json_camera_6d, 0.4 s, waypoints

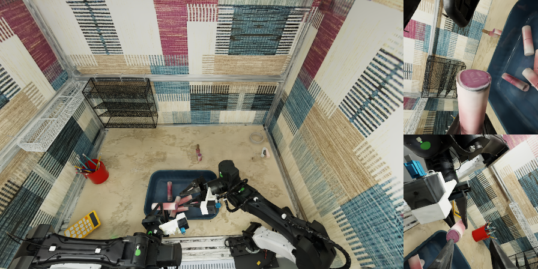R -60 235 643, -94 29 -18, -24 -94 -24, 44. L -155 281 677, 4 -55 84, 25 82 52, 24. Camera 911, 2 -66 -75
{"right": {"position": [-0.060, 0.235, 0.643], "rotation": [0.240, 0.184, -0.953, -0.244, -0.939, -0.242], "gripper": 0.044}, "left": {"position": [-0.155, 0.281, 0.677], "rotation": [0.968, -0.188, -0.169, 0.249, 0.817, 0.521], "gripper": 0.024}}

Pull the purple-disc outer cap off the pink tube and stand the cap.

{"right": {"position": [-0.063, 0.240, 0.647], "rotation": [0.228, 0.182, -0.957, -0.242, -0.941, -0.236], "gripper": 0.044}, "left": {"position": [-0.158, 0.266, 0.664], "rotation": [0.946, -0.244, -0.214, 0.323, 0.754, 0.572], "gripper": 0.000}}
